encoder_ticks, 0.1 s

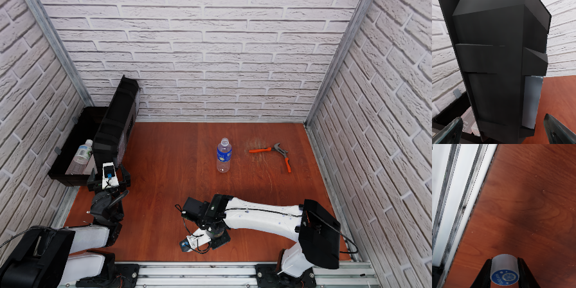R joints 69 88 62 -61 1 -50, 105 -54 86, 2 5 -100, 89 46 4, 29. L joints -8 73 6 72 -31 18, 319 340 184, 93 37 6, 37 -89 -27, 91. Camera -131 -51 893, 63 -1 -78, 0 -100 2
2829,3049,2751,1355,2062,1480,29,1960,2878,2111,2866,1698,2250,91

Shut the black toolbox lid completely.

2791,2972,2790,1315,2064,1432,17,1987,2906,2161,2866,1735,2244,92
